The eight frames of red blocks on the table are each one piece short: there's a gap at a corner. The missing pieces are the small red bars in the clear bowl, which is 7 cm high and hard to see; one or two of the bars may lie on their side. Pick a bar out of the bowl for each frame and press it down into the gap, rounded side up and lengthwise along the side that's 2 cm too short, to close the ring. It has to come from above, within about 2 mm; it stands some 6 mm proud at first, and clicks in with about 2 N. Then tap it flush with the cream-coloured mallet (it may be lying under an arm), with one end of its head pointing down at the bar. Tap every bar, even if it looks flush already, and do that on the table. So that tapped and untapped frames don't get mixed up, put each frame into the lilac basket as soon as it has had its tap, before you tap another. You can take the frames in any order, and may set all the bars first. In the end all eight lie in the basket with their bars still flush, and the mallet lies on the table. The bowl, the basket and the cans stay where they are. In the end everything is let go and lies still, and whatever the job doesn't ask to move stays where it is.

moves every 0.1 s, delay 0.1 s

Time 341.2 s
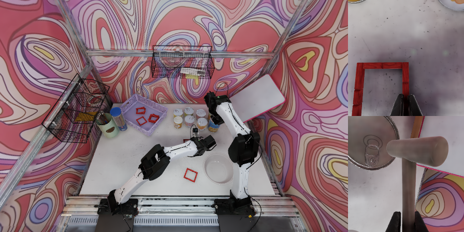C551 R582677384556580522576440523012 L535717364494581559600505504007

L478429519502500496494
L473433520502501496494
L470440518501502497494
L468447519501502498494
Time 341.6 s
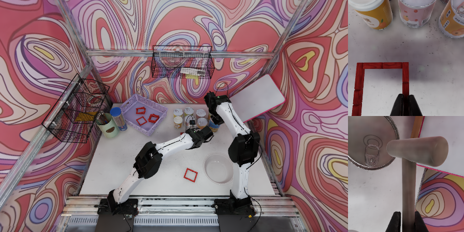C551 R582677384556580522576440523012 L528703370494580560600503506007

L466455519
L464460519500501498494
L474467512
R498498495 L473468512500499498494
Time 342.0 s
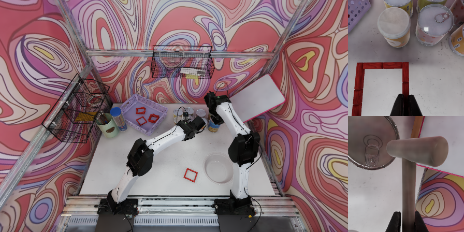C551 R582677384556580522576440523012 L518694377493580560600503507007

R496496491 L471469514501496498494
R494493487 L465468518501493497494
R494489490 L473467515502495496494
R491487483504497501490 L471464518503494495494
